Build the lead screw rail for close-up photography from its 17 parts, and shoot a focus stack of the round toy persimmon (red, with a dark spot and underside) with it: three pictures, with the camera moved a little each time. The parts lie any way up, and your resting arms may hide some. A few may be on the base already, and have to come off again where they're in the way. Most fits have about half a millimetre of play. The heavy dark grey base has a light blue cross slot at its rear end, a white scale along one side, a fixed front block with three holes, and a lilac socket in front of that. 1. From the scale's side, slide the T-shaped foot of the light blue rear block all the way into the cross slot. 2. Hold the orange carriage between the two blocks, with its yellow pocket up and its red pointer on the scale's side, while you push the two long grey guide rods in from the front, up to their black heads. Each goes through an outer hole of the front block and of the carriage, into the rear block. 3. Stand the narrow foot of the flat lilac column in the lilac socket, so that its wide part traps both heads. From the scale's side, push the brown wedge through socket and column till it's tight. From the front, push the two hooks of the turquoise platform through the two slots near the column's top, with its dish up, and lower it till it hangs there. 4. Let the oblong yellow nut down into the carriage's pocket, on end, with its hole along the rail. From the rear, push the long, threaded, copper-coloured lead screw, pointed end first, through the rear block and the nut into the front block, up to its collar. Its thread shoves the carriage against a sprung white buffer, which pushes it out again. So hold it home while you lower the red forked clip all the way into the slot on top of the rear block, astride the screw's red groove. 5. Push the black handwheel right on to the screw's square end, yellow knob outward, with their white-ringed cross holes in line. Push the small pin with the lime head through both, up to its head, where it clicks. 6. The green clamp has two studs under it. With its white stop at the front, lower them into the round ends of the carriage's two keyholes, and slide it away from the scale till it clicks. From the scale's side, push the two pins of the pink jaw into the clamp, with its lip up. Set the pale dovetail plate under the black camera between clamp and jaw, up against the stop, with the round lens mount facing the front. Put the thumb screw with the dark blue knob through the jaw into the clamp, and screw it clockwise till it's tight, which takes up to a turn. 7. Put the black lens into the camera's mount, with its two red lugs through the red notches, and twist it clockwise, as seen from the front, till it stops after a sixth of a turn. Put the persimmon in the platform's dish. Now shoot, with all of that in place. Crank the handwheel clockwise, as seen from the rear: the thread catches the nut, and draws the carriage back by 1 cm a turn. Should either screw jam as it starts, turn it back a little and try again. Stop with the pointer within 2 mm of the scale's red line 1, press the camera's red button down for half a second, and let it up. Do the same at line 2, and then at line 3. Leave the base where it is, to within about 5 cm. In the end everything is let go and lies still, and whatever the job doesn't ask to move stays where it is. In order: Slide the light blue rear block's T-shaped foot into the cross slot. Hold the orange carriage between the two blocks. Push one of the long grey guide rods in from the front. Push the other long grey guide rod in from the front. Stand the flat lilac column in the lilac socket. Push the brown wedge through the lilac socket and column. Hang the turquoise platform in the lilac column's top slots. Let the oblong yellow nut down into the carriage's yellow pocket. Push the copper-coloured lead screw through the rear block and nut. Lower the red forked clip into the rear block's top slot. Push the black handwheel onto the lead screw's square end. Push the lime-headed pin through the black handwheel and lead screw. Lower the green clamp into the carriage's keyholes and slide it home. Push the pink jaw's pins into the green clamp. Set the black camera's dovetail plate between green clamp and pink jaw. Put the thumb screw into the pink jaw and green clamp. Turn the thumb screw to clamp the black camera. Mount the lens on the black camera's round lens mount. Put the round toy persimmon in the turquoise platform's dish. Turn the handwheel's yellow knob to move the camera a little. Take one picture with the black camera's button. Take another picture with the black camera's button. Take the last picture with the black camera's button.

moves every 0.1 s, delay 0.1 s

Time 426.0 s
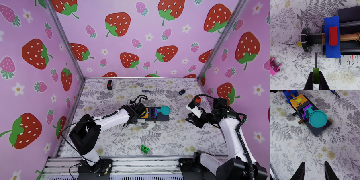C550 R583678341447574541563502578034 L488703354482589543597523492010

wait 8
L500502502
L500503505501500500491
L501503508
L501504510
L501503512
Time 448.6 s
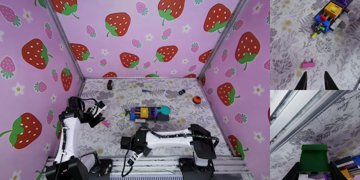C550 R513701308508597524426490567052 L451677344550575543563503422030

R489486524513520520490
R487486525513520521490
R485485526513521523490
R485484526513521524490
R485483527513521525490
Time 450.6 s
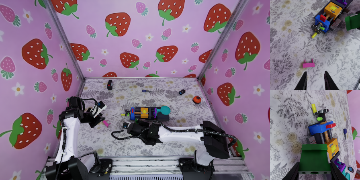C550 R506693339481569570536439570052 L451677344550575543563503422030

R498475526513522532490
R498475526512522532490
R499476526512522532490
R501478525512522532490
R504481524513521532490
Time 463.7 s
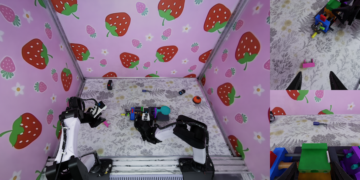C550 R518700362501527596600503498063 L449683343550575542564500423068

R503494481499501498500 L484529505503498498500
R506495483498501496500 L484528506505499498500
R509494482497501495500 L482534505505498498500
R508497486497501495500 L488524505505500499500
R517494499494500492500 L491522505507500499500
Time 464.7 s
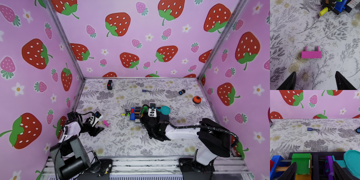C550 R528687363503533594600497497063 L441706343549573547569499428068

R527496512485489484500 L507518509504500499500
R534492513485489484500 L505511507503499498500
R533494509484486484500 L501502507503499499500
R527498506484485485500 L498496507503499499500
R527499502484484485500 L499496504
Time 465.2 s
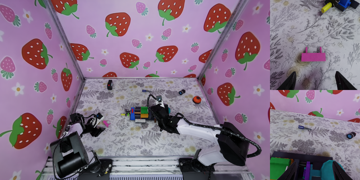C550 R544680369502545590598484506063 L442711344549572549569502428068

R528499499484483485500 L500496503
R524499498485484487500 L500496503
R525499494485482489500 L500496503
R526501490484480489500 L500496503
R522503489485482491500 L500497503
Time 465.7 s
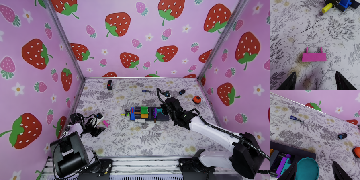C550 R559678369498557582594472522063 L442711344549572549569502428068

R522504484484480492500 L500497502
R521505480483478493500 L500497502
R518505481485481494500 L500498501
R516504476485479496500
R515505471485476498500
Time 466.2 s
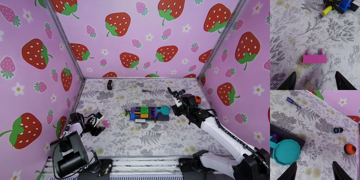C550 R573678364493569572587469539063 L442710345550571549569501428068

R510505474486479500500
R510503469487478503500
R505503466486475505500
R502502469488478506500
R498499469490479509500
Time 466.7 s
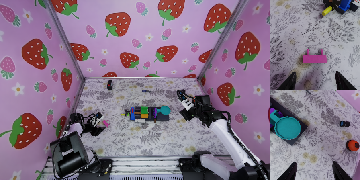C550 R584679355482579559579475557063 L442710345550571549569501428068

R492498470492479512500
R492496471493480513500
R490495477494483512500
R488493480495484514500
R488493482496486515500
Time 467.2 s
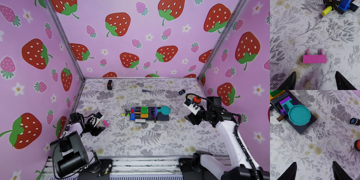C550 R586679347467580550570485569063 L442710345550571549569501428068

R490493484496488516500
R488493485496489516500
R487492487496490515500
R485495488496492513500
R483497489496493511500
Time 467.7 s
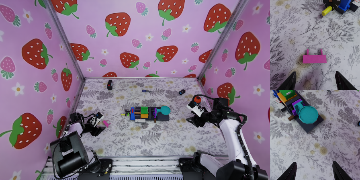C550 R587678343456577546567494574063 L442710345550571549569501428068

R484498491496495510500
R486499492496496509500
R488499493496496508500
R488499493496496508500
R488499493496497508500
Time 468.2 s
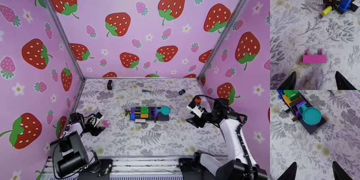C550 R586678343454577545565495576063 L442710345550571549569501428068

R489499494496497508500
R491499495497498507500
R493499497498498505500
R496498498
R498499500
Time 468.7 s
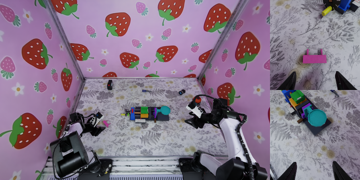C550 R583678341447575541563502577063 L442710345550571549569501428068

hold
hold
R501499501
R501499501
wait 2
R501499501
R501499501
R501499501
R502499501
R501499501
L501503502
L502505503500500501500
L502506504
L503509504499499501500
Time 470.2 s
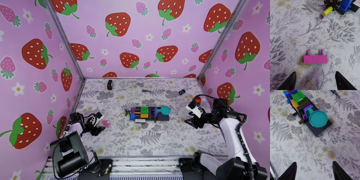C550 R583678341447574541563503578063 L442710346550571550569502428068

L504512503
L503513502498498501500
L503513502
L503513503
L503512503
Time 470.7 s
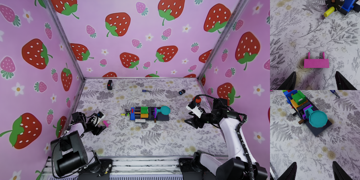C550 R583678341447574541563502578063 L443712348549571551570503429068

L504513503
L504512504
L503512503
L503512503
L503513503
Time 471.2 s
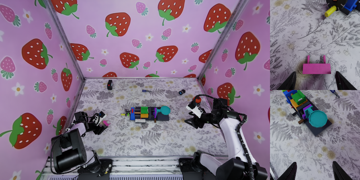C550 R583678341447574541563502577063 L445714349549571551570503429068

L504512502
L504512503
L504512503
L503512503
L502510501
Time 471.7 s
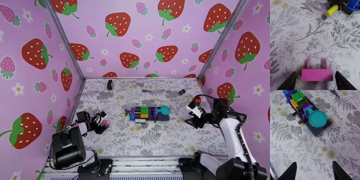C550 R583678341447574541563502577063 L447716351549571551570502429068

L501507500
L501506499
L501507498
L501507498
L501506498
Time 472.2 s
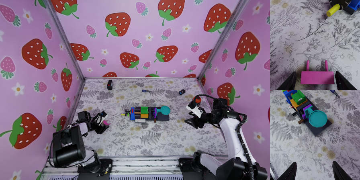C550 R583678341447574541563502577063 L447717351548571551571503429068

L500504500
hold
hold
hold
hold
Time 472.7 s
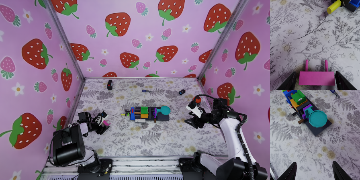C550 R583678341447574541563502577063 L447718351548572551571503429068

hold
L500500499500501499460
L500500499500501499460
L500499500500501499460
L500499500500501499460
L501499500500501500460
